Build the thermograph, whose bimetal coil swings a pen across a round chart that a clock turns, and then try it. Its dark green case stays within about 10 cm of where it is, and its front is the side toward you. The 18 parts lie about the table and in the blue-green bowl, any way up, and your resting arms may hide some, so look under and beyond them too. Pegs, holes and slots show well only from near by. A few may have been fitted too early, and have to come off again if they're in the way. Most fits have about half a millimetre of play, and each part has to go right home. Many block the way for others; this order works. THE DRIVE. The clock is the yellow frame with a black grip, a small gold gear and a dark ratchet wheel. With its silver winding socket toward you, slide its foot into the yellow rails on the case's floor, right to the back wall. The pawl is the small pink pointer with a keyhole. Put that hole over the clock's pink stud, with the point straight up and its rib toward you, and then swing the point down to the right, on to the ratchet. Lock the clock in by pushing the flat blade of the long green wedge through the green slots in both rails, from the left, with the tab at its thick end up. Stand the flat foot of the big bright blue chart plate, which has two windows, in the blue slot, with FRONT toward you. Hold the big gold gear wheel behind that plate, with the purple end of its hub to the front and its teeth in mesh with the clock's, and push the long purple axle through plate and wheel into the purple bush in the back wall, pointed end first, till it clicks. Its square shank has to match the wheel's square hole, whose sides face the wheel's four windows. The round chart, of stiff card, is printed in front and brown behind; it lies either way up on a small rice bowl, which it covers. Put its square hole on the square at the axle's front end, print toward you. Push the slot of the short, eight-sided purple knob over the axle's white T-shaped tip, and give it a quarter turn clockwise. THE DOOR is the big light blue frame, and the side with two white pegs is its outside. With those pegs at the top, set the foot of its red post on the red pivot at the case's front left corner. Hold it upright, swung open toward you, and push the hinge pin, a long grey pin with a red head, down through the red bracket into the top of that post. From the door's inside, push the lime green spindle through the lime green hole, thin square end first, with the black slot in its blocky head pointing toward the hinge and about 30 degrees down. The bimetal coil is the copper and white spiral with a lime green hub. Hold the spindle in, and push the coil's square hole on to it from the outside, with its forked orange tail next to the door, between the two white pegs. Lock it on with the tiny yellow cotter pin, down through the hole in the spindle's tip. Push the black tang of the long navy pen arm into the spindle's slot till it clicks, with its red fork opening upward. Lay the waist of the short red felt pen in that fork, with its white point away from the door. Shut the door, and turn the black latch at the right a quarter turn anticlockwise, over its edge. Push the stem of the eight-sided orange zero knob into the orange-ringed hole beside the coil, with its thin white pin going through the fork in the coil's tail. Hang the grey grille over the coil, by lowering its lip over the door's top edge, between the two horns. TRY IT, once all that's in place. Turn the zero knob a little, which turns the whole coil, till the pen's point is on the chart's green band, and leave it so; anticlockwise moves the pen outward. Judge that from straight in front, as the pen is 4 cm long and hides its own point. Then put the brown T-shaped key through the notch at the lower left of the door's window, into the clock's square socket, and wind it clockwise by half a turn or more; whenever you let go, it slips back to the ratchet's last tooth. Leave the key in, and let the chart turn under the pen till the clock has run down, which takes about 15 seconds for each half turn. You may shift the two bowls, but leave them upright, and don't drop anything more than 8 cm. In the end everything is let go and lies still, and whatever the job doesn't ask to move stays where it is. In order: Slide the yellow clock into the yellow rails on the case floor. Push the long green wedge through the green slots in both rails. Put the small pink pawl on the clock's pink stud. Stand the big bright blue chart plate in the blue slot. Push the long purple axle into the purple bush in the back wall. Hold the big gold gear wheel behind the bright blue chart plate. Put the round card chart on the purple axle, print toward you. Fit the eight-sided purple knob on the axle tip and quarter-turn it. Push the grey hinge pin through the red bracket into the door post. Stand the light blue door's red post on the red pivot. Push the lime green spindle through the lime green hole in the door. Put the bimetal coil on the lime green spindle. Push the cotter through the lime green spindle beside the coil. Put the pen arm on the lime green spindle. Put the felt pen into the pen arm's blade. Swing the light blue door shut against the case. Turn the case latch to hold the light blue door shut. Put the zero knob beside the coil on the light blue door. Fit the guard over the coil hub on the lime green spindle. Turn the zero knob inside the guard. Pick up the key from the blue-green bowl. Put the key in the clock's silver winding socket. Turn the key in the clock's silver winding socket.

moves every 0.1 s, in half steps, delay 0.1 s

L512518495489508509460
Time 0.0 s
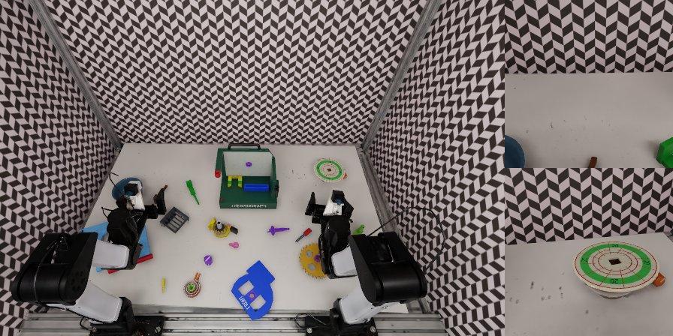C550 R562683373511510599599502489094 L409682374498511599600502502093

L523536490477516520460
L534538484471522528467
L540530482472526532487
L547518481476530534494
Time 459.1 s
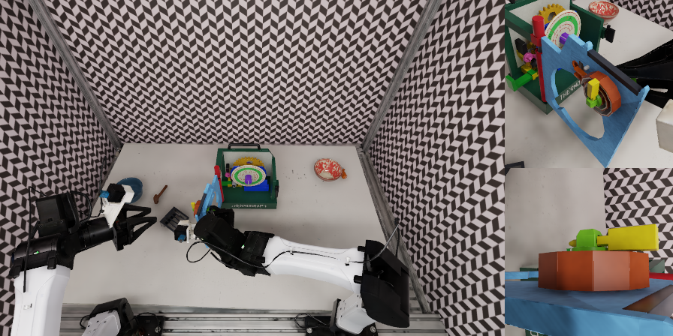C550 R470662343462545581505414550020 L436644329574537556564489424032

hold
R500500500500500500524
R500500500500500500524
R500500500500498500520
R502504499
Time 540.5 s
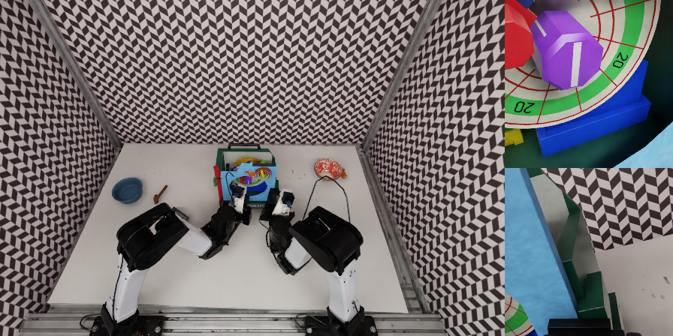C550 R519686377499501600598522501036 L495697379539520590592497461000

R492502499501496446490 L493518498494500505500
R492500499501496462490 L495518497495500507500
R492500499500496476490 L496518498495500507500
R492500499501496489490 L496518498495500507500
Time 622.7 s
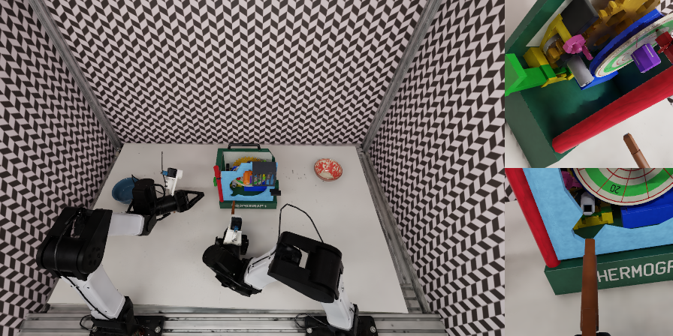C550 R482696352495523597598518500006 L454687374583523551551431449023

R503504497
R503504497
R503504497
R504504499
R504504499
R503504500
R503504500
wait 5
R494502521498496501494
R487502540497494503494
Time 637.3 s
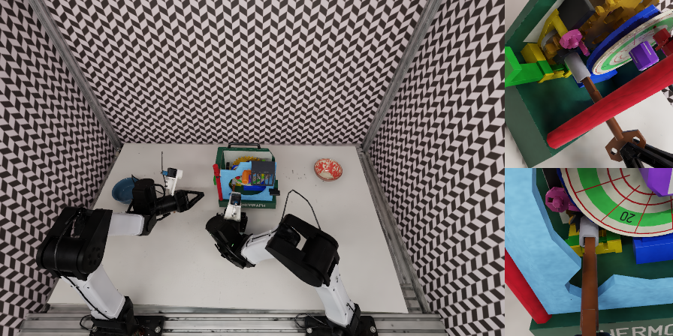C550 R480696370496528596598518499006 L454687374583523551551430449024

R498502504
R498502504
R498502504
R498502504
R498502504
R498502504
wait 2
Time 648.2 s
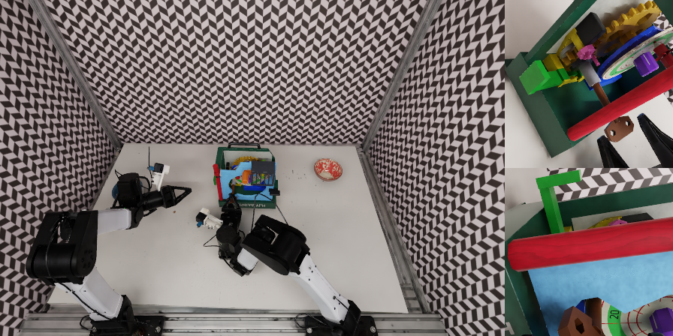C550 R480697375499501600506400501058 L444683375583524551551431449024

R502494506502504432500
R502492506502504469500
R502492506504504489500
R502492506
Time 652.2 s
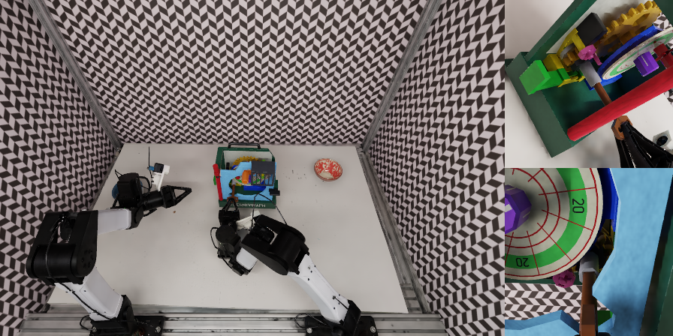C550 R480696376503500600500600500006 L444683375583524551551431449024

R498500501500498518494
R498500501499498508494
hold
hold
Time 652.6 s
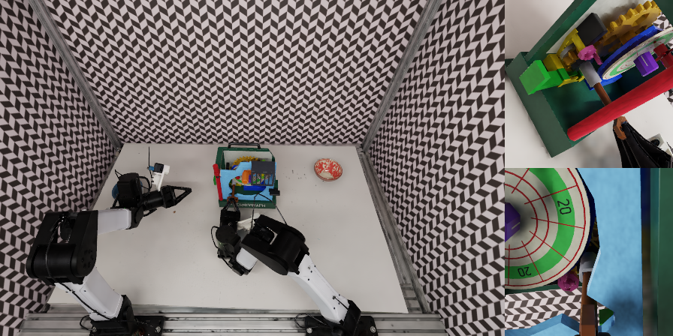C550 R480696376503500600487599501006 L444683375583524551551431449024

hold
hold
hold
hold
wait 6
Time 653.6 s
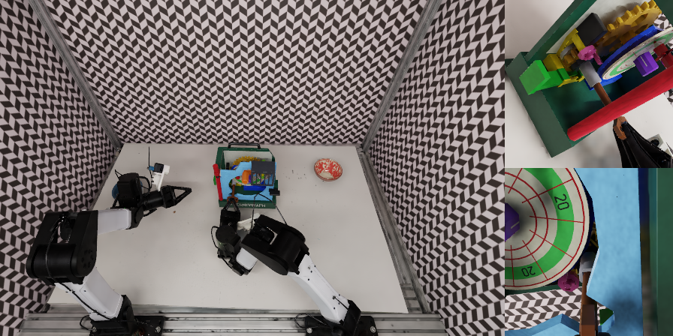C550 R480696376503500600486599501006 L444683375583524551551431449024

hold
hold
hold
hold
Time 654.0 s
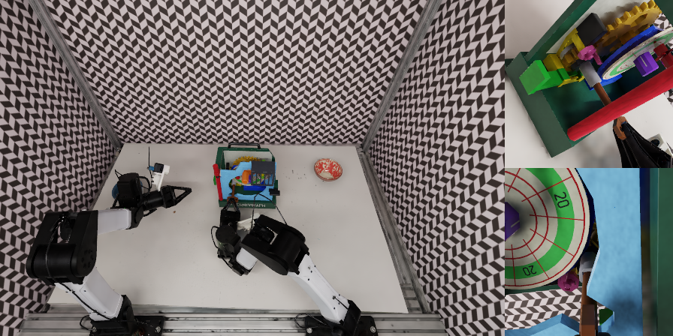C550 R480696376502500600487599501006 L444683375583524551551431449024

hold
hold
hold
hold
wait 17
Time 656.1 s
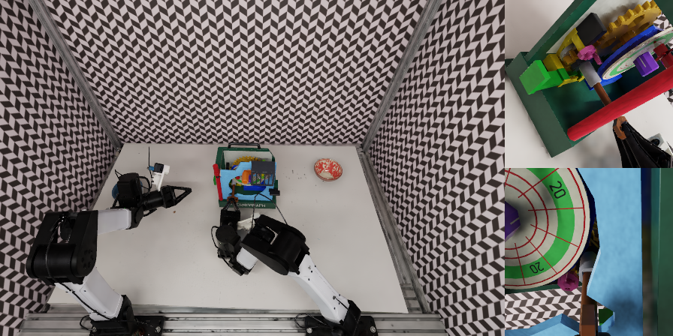C550 R480696376502500600487599500006 L444683375583524551551431449024

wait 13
R500500500500500500540
R499500498500500500540
R507500499501506502540
R520496499501514502516
R524496500501516502508
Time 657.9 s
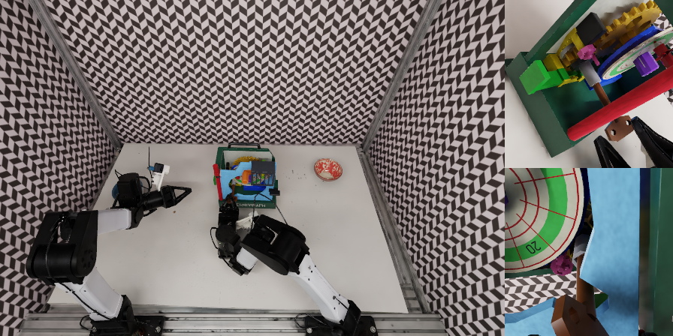C550 R477697376496501600489599499055 L444683375583524551551431449024

R521496500503514503500
R520496501501512502500
R514496501501510502500
R509498477
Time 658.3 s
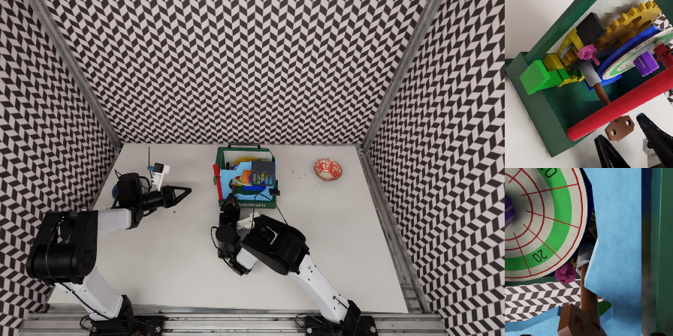C550 R479696376500500600488599500059 L444683375583524551551431449024

R503498452
R505482432
R501462422
R507424428
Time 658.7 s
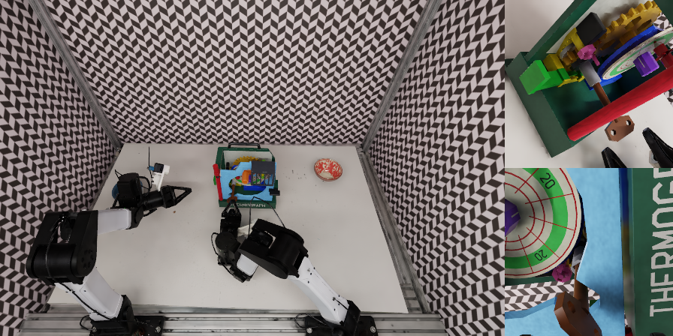C550 R481698369502501600490600499059 L444683375583524551551431449024

R513398436504500507500
R517400440
R517414443
R508454461498500494500
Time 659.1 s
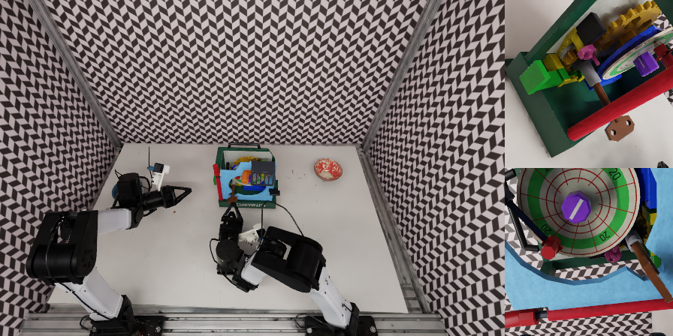C550 R482682359502499600484599502059 L444683375583524551551431449024

R504486478496500490500
R501508492496500490500
R500512494496498490500
R498508494498496491500
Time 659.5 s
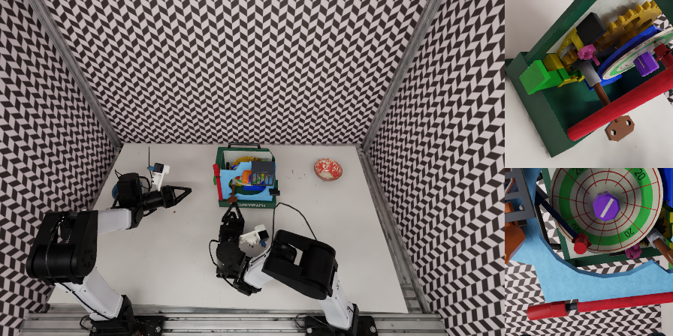C550 R484677355503498600484599502059 L444683375583524551551431449024

R496508495498496491500
R493504495498496494500
R493502495
R495498497
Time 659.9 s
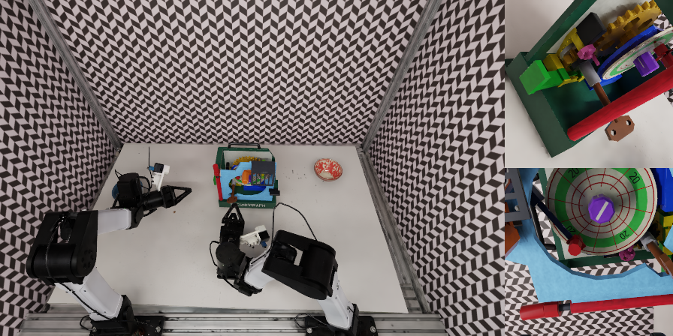C550 R484679355503500600488599501059 L444683375583524551551431449024

R497496500
R500494500
R500494500
R500494500
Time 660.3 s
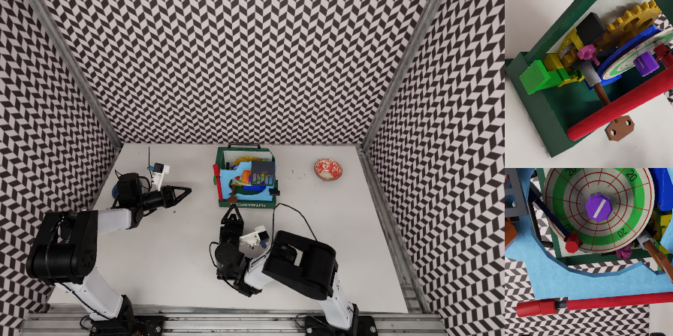C550 R484679355503500600489599500059 L444683375583524551551431449024

hold
hold
hold
hold
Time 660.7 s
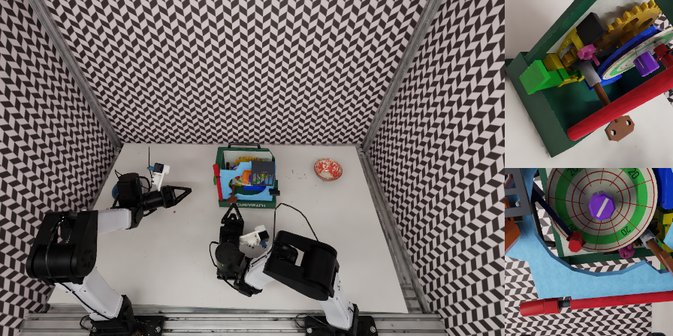C550 R483678355502500600488599500059 L444683375583524551551431449024

hold
hold
hold
hold
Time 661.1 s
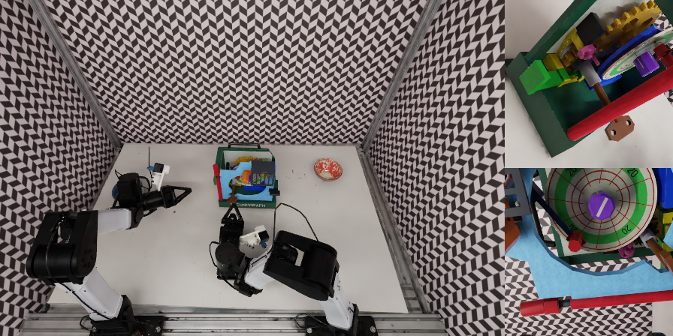C550 R483678355502500600487599500059 L444683375583524551551431449024

hold
hold
hold
hold
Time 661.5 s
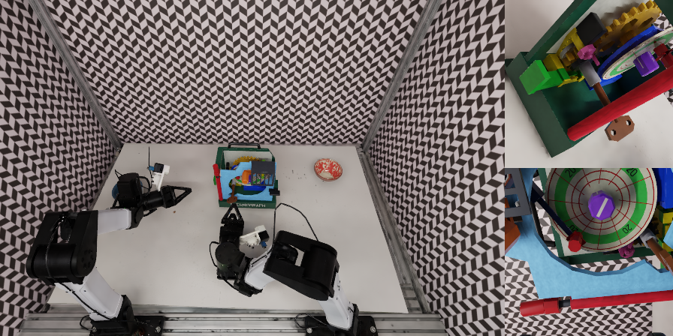C550 R483678355502500600487599500059 L444683375583524551551431449024

hold
hold
hold
hold
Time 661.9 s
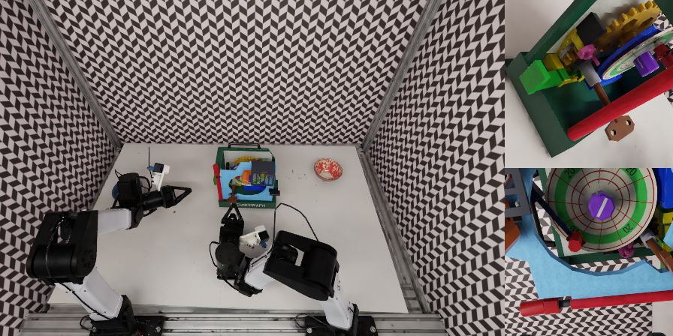C550 R483678355502500600487599500059 L444683375583524551551431449024

hold
hold
hold
hold
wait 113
done
